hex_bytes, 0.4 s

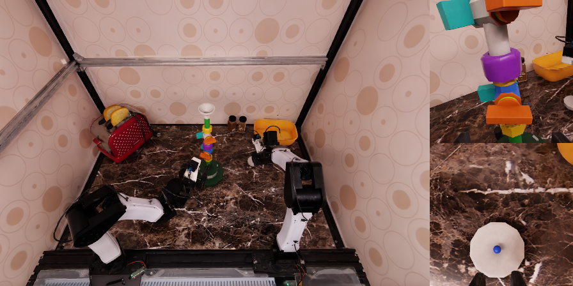R 221 823 583, -14 86 48, 96 0 28, 20. L -55 684 460, 41 -1 91, 90 15 -40, 62. Camera 878, 1 77 64, 100 -1 0

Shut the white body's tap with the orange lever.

7E28188D67E97F5825C6D8187FA8E77FB7F28054B1
